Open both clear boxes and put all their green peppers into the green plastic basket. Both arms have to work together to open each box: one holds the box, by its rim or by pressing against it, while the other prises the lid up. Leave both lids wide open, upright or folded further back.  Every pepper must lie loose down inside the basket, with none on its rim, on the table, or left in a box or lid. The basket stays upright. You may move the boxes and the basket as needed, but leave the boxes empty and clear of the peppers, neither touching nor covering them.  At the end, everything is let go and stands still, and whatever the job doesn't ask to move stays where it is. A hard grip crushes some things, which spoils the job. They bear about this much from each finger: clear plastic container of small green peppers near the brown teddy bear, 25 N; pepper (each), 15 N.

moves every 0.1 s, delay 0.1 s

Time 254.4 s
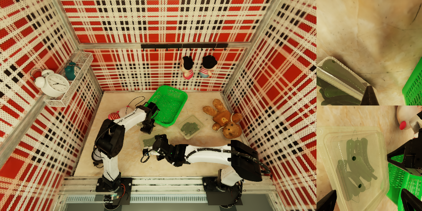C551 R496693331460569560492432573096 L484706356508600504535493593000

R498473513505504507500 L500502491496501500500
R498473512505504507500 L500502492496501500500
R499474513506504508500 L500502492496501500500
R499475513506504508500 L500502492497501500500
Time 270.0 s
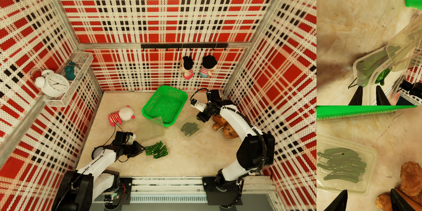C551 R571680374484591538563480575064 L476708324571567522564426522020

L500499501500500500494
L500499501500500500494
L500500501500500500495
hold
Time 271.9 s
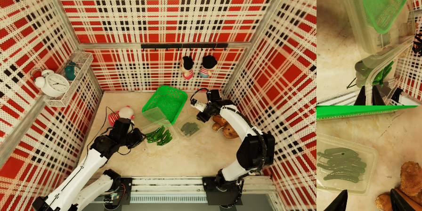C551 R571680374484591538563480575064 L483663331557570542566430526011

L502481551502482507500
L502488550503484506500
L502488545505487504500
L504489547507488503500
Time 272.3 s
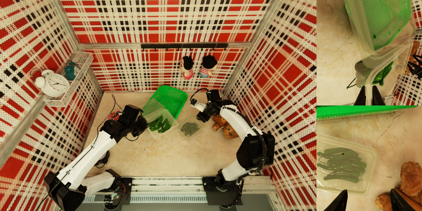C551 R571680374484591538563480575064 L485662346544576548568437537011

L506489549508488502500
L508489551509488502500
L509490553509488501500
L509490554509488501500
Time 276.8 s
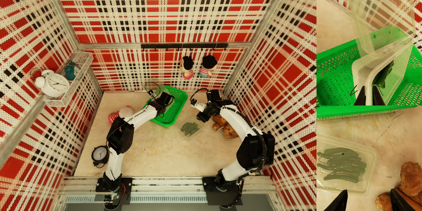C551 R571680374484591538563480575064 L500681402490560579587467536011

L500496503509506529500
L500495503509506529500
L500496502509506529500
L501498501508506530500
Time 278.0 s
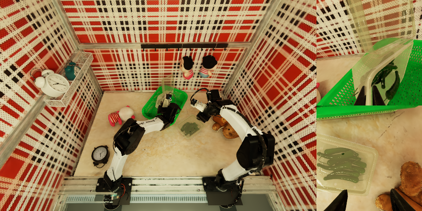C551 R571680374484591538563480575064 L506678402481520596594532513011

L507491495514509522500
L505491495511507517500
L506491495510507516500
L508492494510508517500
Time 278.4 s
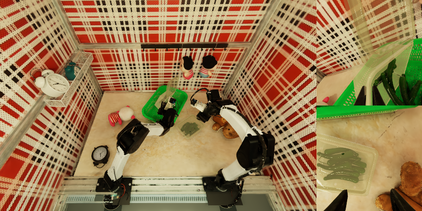C551 R571680374484591538563480575064 L507676401483505598588547512011

L509497493508509515500
L509503493506508515500
L509503494505509514500
L509503496504508511500
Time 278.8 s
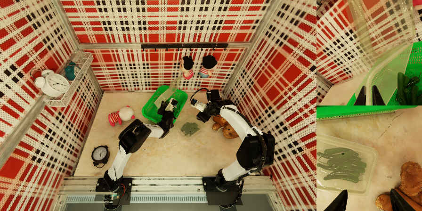C551 R571680374484591538563480575064 L508674400486496599582555514011

L508505496502507508500
L507506497500506506500
L506508498499505505500
L506509498499505505500
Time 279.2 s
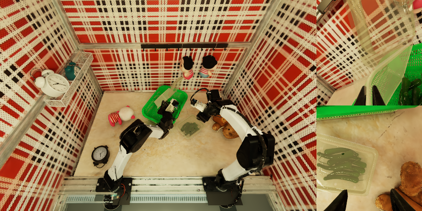C551 R571680374484591538563480575064 L508673400488492599580558515011

L506510498499506504500
L505510498498505504500
L504507499498503503500
L503503500
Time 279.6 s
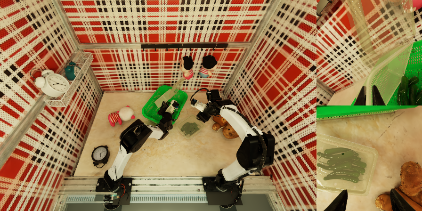C551 R571680374484591538563480575064 L510674399492493599579560511011

L501502500
L501502500
L500502500
L500502500
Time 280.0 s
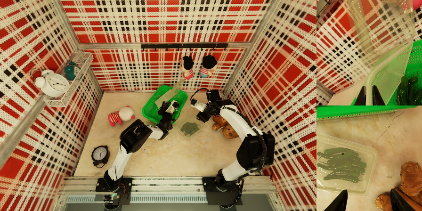C551 R571680374484591538563480575064 L510675399493493599579561510011

hold
hold
hold
hold
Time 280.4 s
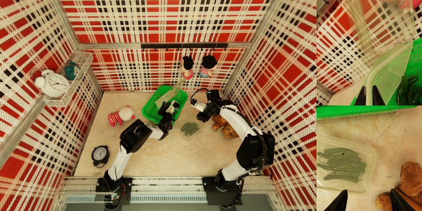C551 R571680374484591538563480575064 L510675399493494600578561509011

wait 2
L498491501500499497500
L498483501499498495500
L496464503496496491500
L495443504495495487500
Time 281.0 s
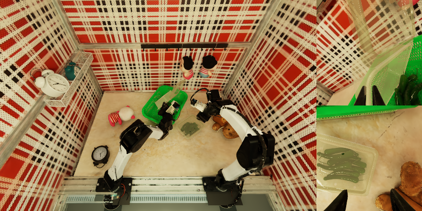C551 R571680374484591538563480575064 L510677400493498600578562507011

L493421504496494482500
L491413502496493480500
L487421496491494480500
L485434491485495482500
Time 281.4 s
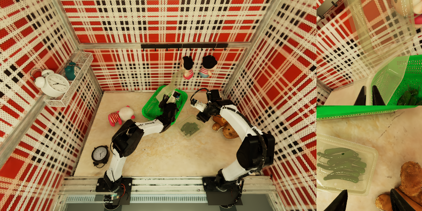C551 R571680374484591538563480575064 L511653402489503599588547508011

L478456478481498483500
L473471467480499484500
L474489468483500488500
L475500466484500487500
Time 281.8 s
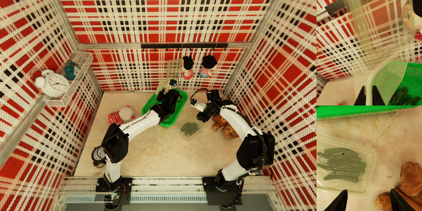C551 R571680374484591538563480575064 L506640396489521597594534503011

L476506464485501486500
L476506464486501486500
L474506461487501484500
L474507460487501483500
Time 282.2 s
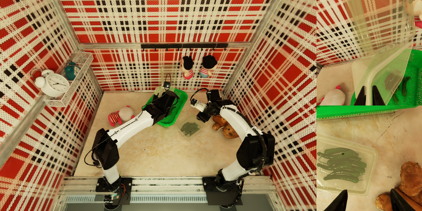C551 R571680374484591538563480575064 L500644386494537593597524497011

L475509462488501484500
L475508462488501484500
L475508462487500483500
L475507465488500484500
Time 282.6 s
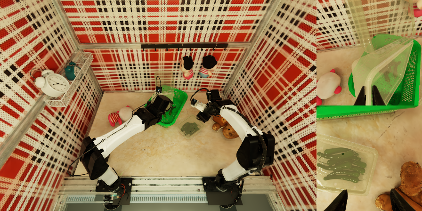C551 R571680374484591538563480575064 L494649374503550587599509492011

L473506464488500484500
L473507461487500484500
L475506463488500485500
L476506462487500484500
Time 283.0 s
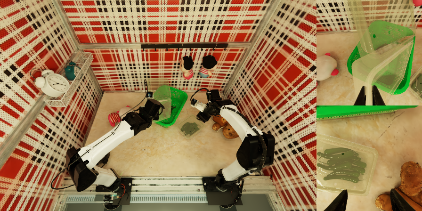C551 R571680374484591538563480575064 L487652363511560580599494490011

L476508461486500484500
L477509463487500485500
L477511462487501485500
L478513461486502485500
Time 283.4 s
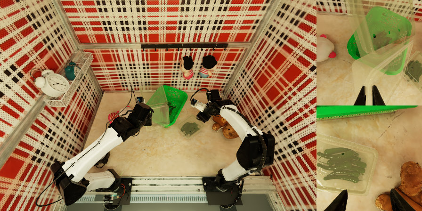C551 R571680374484591538563480575064 L480655353520567571597479492011

L480512463487502486500
L481513462487502485500
L482515461486503485500
L483515463487502486500
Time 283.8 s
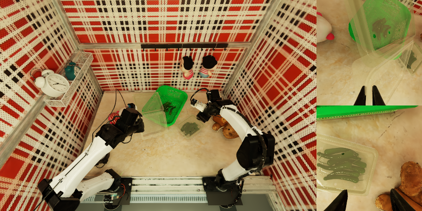C551 R571680374484591538563480575064 L473659342530573562594465495011

L484516462486503485500
L485518461486504484500
L486518463487504486500
L490522464487506485500
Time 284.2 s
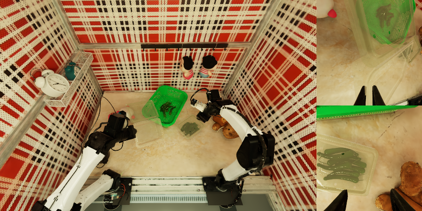C551 R571680374484591538563480575064 L465665333539576552588452504011

L494526465487508485500
L495527469488508486500
L499529471489509485500
L502530475490510483500
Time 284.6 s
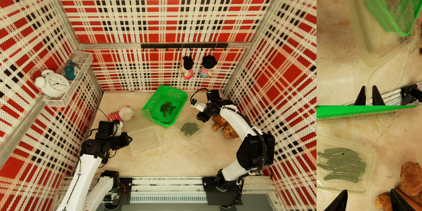C551 R571680374484591538563480575064 L460675325549577541581443511011

L503530478491509484500
L506531482492509484500
L507532485493509484500
L506531488495508485500
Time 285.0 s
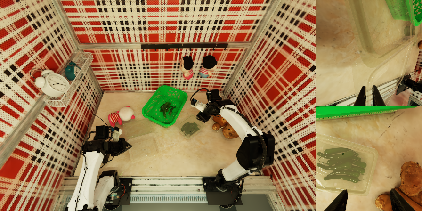C551 R571680374484591538563480575064 L459688319560575528573434518011

L506529493498507488500
L506524497502506490500
L505520500504504492500
L503516501505503493500
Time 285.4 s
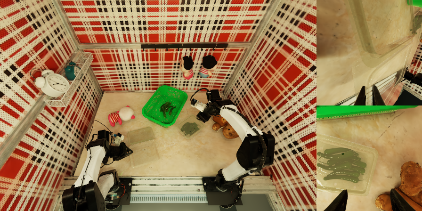C551 R571680374484591538563480575064 L459700316568571518568430523011

L503510502505502495500
L504508502505502495500
L504506502505501496500
L504506500504501496500
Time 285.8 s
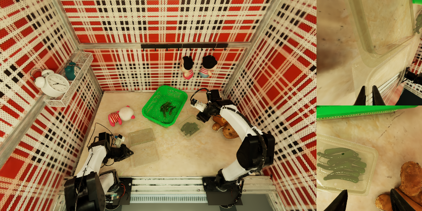C551 R571680374484591538563480575064 L459705317569570518567428520011

L503505500503500496500
L503504500502500496500
L503504499502500496500
L502504498502500497500
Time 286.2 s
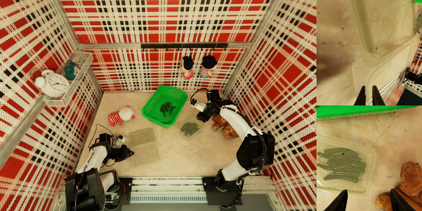C551 R571680374484591538563480575064 L459707317571568519566427519011

L501504498
L501503497
L501503496
L501503495
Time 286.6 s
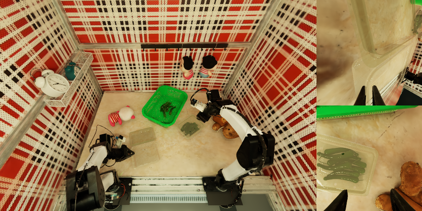C551 R571680374484591538563480575064 L460707318572567520564425518011

L500503495
L500503495
L500503495
L500503495
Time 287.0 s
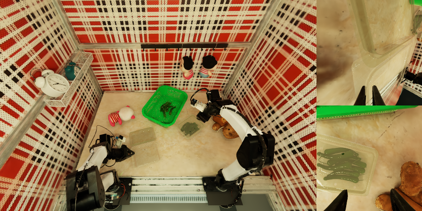C551 R571680374484591538563480575064 L460707318573566521563425518011

L500503496
L499502496
L499502496
L499503496
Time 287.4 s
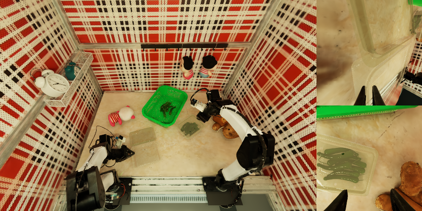C551 R571680374484591538563480575064 L460707318573565521563424517011

L499502496
L499502497
L500502497
L500502498
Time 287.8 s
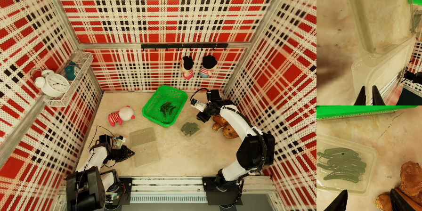C551 R571680374484591538563480575064 L460707318573565521563424516011

L500501498
L499501498
L499501498
hold
hold
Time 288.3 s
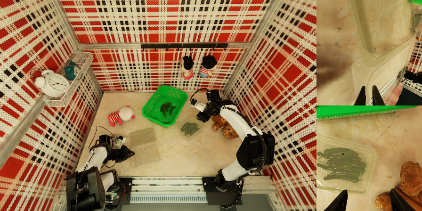C551 R571680374484591538563480575064 L460707317573565521563424517011

hold
hold
L499501500499500501540
L499501500499500501540
L502497503501500498522
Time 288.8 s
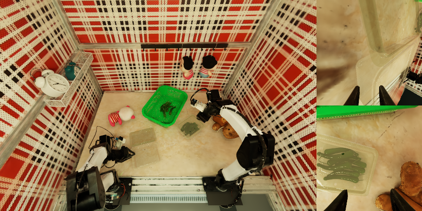C551 R571680374484591538563480575064 L459710315570570518567428520050

L504493507504500496500
L504492508504500496500
L504492508504500496500
L504492508504500496500
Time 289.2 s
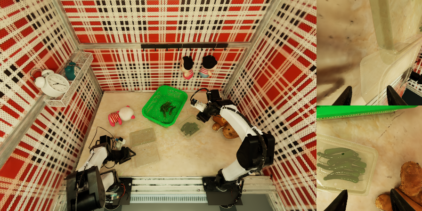C551 R571680374484591538563480575064 L459710315570569518567428520052

L498489506503499497500
L492486503503499498500
L484480499
L479476493
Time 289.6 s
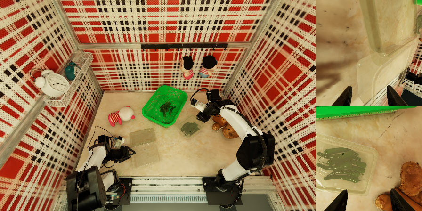C551 R571680374484591538563480575064 L456706317570567522565426519052

L485480490499503499500
L493487487498505499500
L501494486497506499500
L502497488497504500500
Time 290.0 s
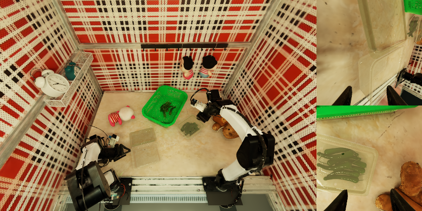C551 R571680374484591538563480575064 L452701317572566523564425518052

L500498492498503500500
L499499495
L499499496
L499499496
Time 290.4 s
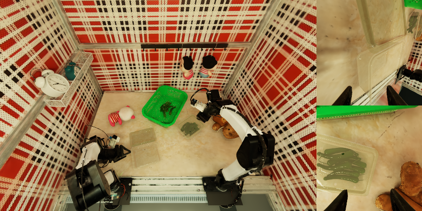C551 R571680374484591538563480575064 L453701316572566521563424517052

L499499496
L499501497
L499501498
hold
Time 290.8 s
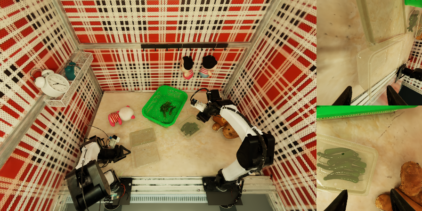C551 R571680374484591538563480575064 L452701315572566520564425517052

hold
hold
hold
R496495498498502501500 L499492505502502502495
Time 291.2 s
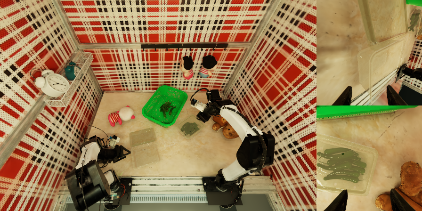C551 R571680374484591538563480575064 L452701315572566519564425517052

R491491496495505501500 L499484509504504503495
R483491493492509502500 L502476519507508506494
R475495490489512503500 L507472525508510507494
R474503486487514503500 L509472527508510507494
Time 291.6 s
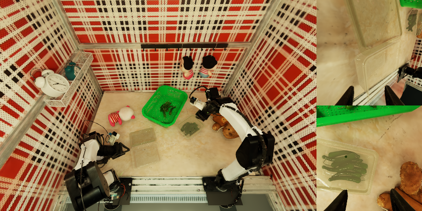C551 R566676373483592536566483573064 L452694320570569519569428506044

R479514485486516502500 L510477531507508506494
R482521486486517502500 L511482534507508506494
R483526488486517502500 L513485538507508507494
R487524492488515502500 L513490543510508508494
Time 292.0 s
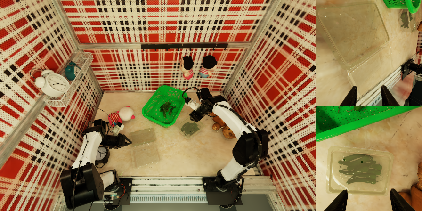C551 R558681369485595526576494565064 L456687329568572515574433492035

R492520494491512501500 L513494545511507508494
R496515496493510501500 L511499542510506507494
R497512496495507500500 L509500536509505506494
R498511496496505500500 L507502531509504505494
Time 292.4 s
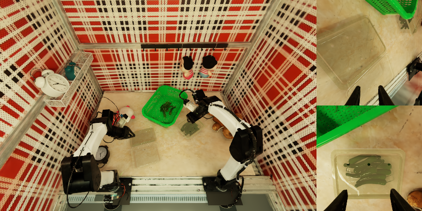C551 R556685369486597522582499558064 L460685340564576513577439480026

R498509496496503500500 L506504526509503504494
R499508497497502499500 L505506523508503504494
R499508497497501499500 L505505521507503503494
R499508497497501499500 L505504520507503503494
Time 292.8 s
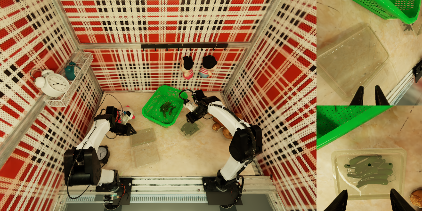C551 R556685368486597521583500556064 L462688345562578514578443475017

R499508497497501499500 L505503519508503502494
R500507497 L505502518508503502495
R500505497 L504501516507502502495
R501503497 L504501515507502502495
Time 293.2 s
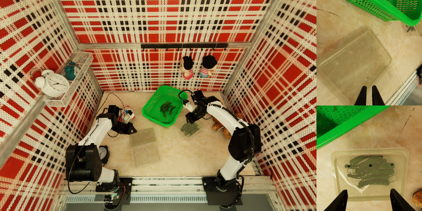C551 R555686368486597520583501555064 L463689347560578514578445472008

R501502497 L503502513507502501495
R501502498 L503501512506502501500
L503501510505502500500
L503501509505501500500
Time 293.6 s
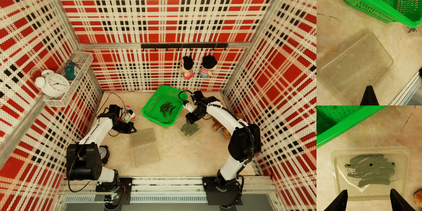C551 R556687368487597519583501555064 L463690349560579515579446470000

L503499508505501500500
L503499508505501500500
L503499507504501500500
L502500506503501500500
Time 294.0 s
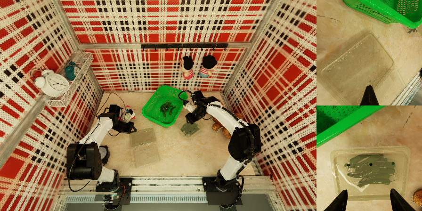C551 R556687368487597519583501555064 L463690350560578516578446469000

L501500504
L501500503
hold
hold
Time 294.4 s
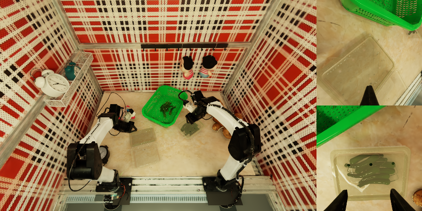C551 R556687368487597519583501555064 L464690351560578517578447467000

hold
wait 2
R497501506
R493503511
R486506524501499500500
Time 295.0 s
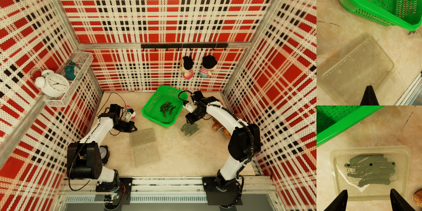C551 R555689368487598517583501555064 L464689351560578517578447467000

R480504535
R483498532504499501500
R482500532504499502500
R481501534503500502500
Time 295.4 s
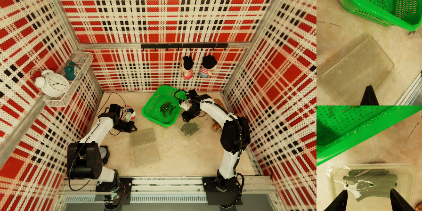C551 R550693376488598516582501557064 L464689351560578517578447467000

R485499529503500502500
R487507523
R490511516
R490514516503500501500
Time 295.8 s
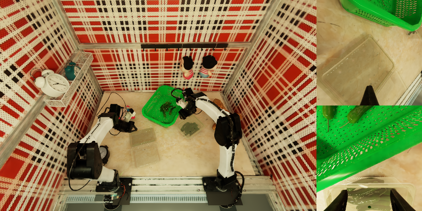C551 R547697382488598515582501557064 L464689351560578517578447467000

R491516516504500502500
R493515513505500502500
R496516510504501502500
R499513505504500502500
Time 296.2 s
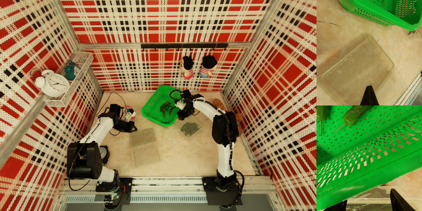C551 R545704384488598516582501558064 L464689351560578517578447467000

R501508502504500502500
R505503494504499502500
R508495488504497502500
R512486483505495503500
